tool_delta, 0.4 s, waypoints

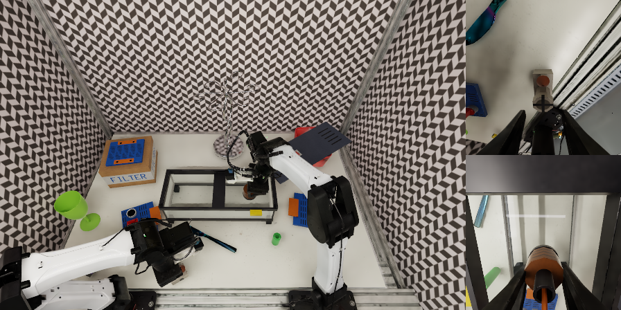R 61 772 467, -27 96 1, 1 -1 100, 48. L -193 792 200, 1 100 1, 49 0 -87, 51. Camera 889, 0 78 63, 100 1 0

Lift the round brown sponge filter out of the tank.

R479444412490495547496 L500500500
